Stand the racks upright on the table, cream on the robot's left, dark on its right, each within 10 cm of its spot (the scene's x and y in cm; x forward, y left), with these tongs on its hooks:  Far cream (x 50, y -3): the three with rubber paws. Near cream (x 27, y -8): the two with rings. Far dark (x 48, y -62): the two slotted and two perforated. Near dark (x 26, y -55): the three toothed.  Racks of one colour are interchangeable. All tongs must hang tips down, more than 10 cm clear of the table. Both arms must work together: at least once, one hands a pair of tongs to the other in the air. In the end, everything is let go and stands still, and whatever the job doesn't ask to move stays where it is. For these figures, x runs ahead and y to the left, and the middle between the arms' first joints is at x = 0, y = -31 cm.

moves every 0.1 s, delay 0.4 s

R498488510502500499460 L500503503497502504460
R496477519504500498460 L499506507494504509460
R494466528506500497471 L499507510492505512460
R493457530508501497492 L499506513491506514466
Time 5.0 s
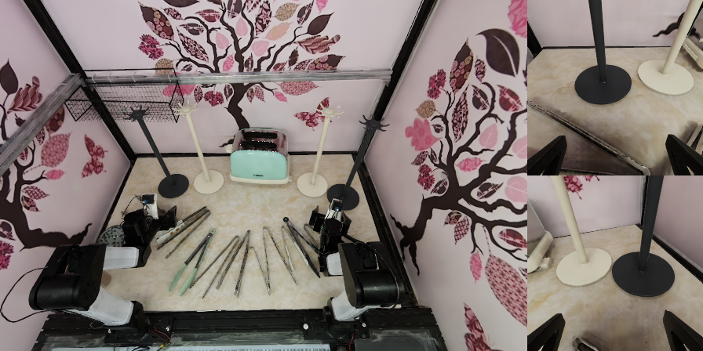C551 R562698372525528593596505473092 L400699377504536593600500496092

R494456528507501496500 L498508511490507515474
R496457525506502496500 L499511509489507515491
R496457523505502496500 L499512507488508515500
R495456522505502496500 L499512507488509515500
R494455521505502496500 L498510506488509515500
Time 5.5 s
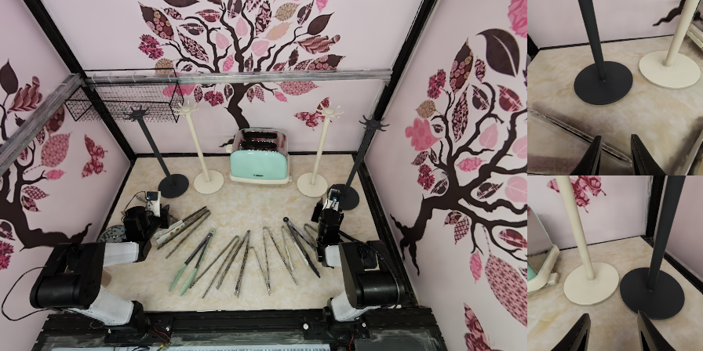C551 R561691379524524594597505474045 L400700380504542591599508492028

R494453519505502496500 L498509506488509515500
R494452517505502496500 L498509504488510515500
R494452515505502496500 L498509504488510514500
R493450514505502496500 L498508503488510514500
R492450513504502496500 L498508502488511514500
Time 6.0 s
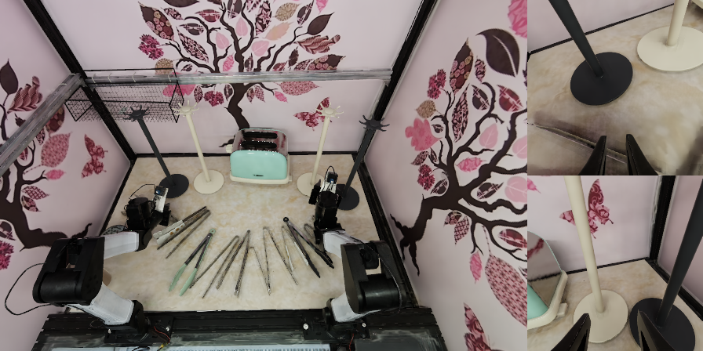C551 R558675390524516596597504475045 L400703383504554584595524480019

R493449512504502496500 L498507501489511514500
R493448509504502497500 L498506500488511513500
R493447507504502497500 L498506500488511513500
R492448506504502497500 L498504500488512512500
R494448511504502497500 L498504499487514513500
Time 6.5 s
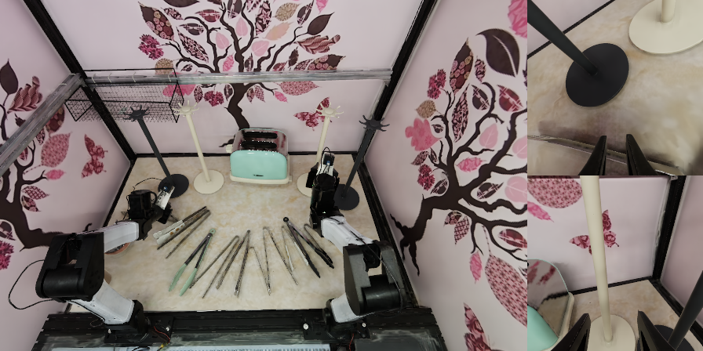C551 R554659398525509596597502475045 L400705385504564576587536466019

R497451516504502497500 L499505497486515514500
R500465514502502497500 L498505496488512511500
R500486509 L498505494487514511500
R501501504497501498500 L499505492485516512500
R502503502497501498500 L499503493483518513500
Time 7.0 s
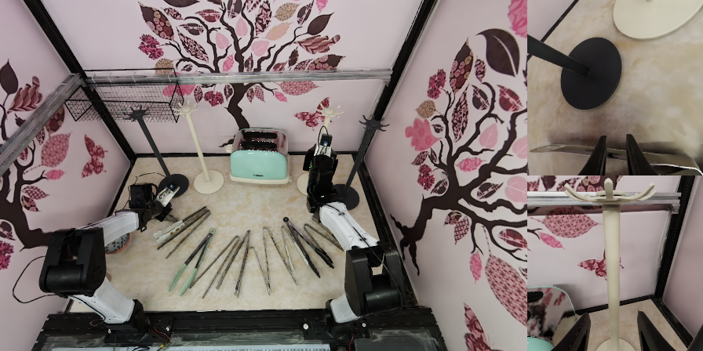C551 R550640403525503597597501475045 L400705387503574568575543449019

R502498501 L498503491483519513500
R501496501 L499504486481520513500
R501495501 L499506482480521512500
R501494501 L499506480479522511500
R502494501 L500506479479522510500
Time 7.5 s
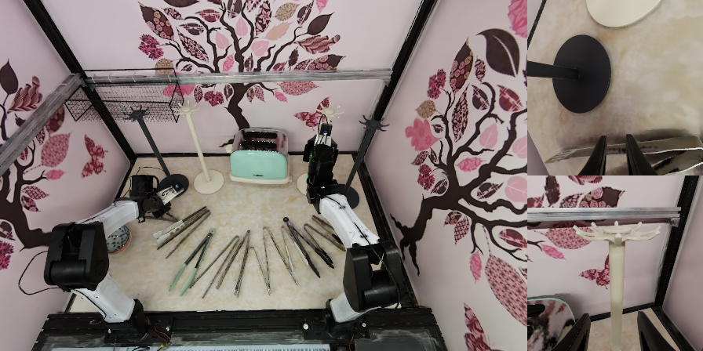C551 R550635405525503597597499475045 L399705387503583556558545432019

R501497501 L500506477479523509500
R501499500 L500505476479523509500
L500505475478523508500
L500504474478523507500
L500504473477523505500
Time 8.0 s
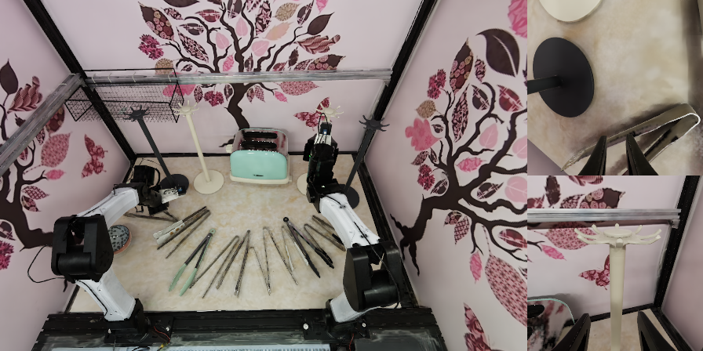C551 R550634406525502597597498475045 L399705385502592539533537413019

L500504470477523504500
L500507473480519503500
L501509476484515501500
L501510478486511500500
L501510483488509500500
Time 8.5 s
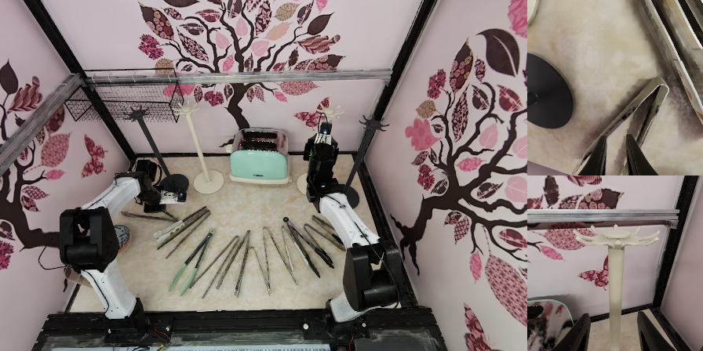C551 R550634406526502597597498474045 L398705380500598520506520402019

L501508486490508500500
L501508487490508500500
L501505488492506500500
L501503490493504500500
L501501490494503499500
